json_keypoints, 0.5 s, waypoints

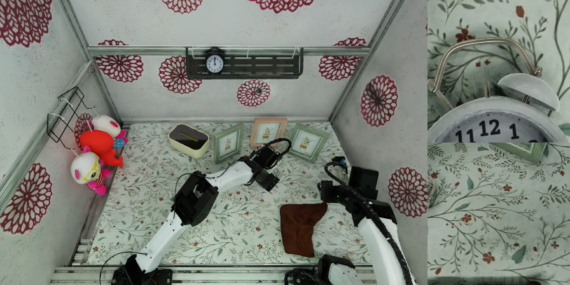R 268 -340 172, 69 0 -72, -1 -100 -1, 44. L 388 -167 29, 34 -42 -84, -77 -64 1, 77. Camera -124 59 886, 64 0 -77, 0 -100 -1
{"right": {"points": [184.5, -339.9, 258.6, 267.9, -308.3, 172.2, 267.3, -372.0, 171.8]}, "left": {"points": [346.9, -115.9, 130.1, 350.4, -198.0, 30.1, 425.0, -135.7, 28.8]}}

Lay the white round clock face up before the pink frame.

{"right": {"points": [184.5, -339.7, 258.7, 267.9, -308.0, 172.3, 267.2, -372.2, 171.9]}, "left": {"points": [347.2, -118.4, 130.5, 369.1, -187.0, 30.6, 411.5, -151.4, 30.7]}}
